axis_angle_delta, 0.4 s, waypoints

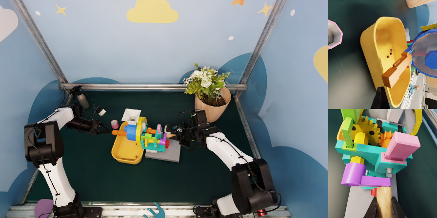R 323 -107 148, 29 73 -62, 95 -15 27, 21. L 382 236 98, 6 -82 -57, -34 -56 76, 0. Camera -117 -63 898, 63 0 -77, 0 -100 0

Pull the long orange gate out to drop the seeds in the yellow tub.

right position: -1.3 0.2 -3.2; rotation: 0.05 1.00 -0.07 0.2; gripper: 0.0
left position: -0.1 0.0 -0.1; rotation: 0.05 0.72 0.70 0.4
